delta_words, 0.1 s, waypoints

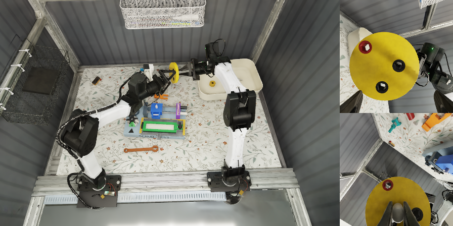R 31 730 658, -90 41 16, 11 58 -81, 16. L -16 705 602, 79 10 61, 25 -95 -16, 92. Camera 959, -2 86 50, 100 3 0

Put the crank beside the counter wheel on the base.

R right 0 tipaway 0 close 15 L right 4 down 19 away 2 tipnear 3 ccw 1 tipleft 1 open 1
